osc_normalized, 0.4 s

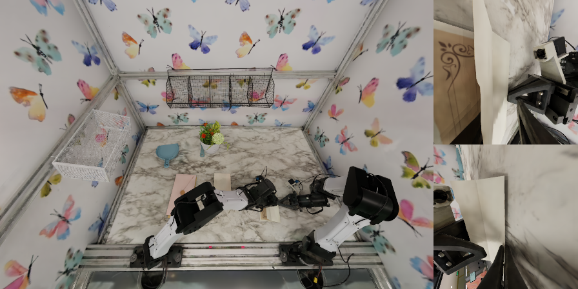R 210 -259 10, 11 83 -54, -7 -54 -84, 0. L 216 -217 26, 15 -72 -68, -5 -69 72, 35. Camera -52 60 796, 63 0 -77, -1 -100 0

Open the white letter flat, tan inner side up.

[-0.004, 0.004, 0.004, 0.000, -0.003, -0.002, 1.00, 0.007, 0.221, 0.060, -0.078, 0.007, 0.002, 0.20]
